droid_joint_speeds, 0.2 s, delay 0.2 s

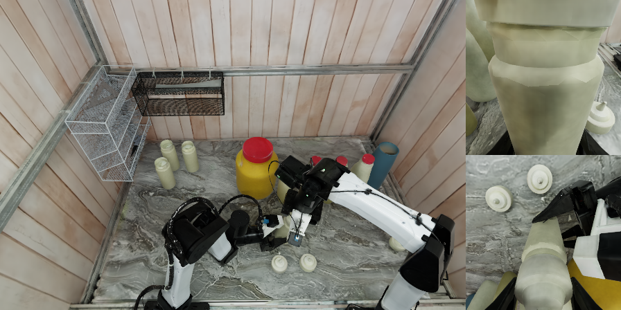R joints 48 100 99 -80 2 -114, 239 -56 196, 11 8 -99, 31 94 11, 54. L joints -40 112 28 72 37 11, 242 -38 84, 19 -97 -16, -98 -19 -7, 57. Camera -139 101 911, 66 4 -75, 3 -100 -3

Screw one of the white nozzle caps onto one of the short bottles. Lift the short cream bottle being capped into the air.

[0.01, 0.00, 0.03, -0.03, -0.01, 1.92, 0.86, 0.00, 0.01, 0.00, 0.00, 0.00, 0.01, 0.83]
